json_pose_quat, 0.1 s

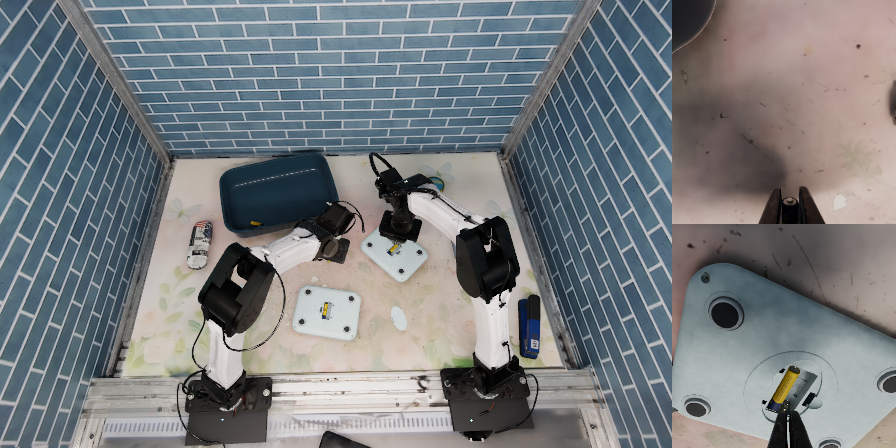R 378 -137 54, 0 0 -100, -38 -92 0, 0. L 371 44 30, 37 -14 -92, -37 -93 0, 9. Camera -112 43 980, 51 -1 -86, -4 -100 -1
{"right": {"position": [0.378, -0.137, 0.054], "rotation": [0.001, -0.981, 0.196, 0.000], "gripper": 0.000}, "left": {"position": [0.371, 0.044, 0.030], "rotation": [0.036, 0.962, -0.184, 0.197], "gripper": 0.009}}

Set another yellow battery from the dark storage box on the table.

{"right": {"position": [0.377, -0.137, 0.054]}, "left": {"position": [0.379, 0.041, 0.018], "rotation": [0.037, 0.961, -0.180, 0.206], "gripper": 0.001}}
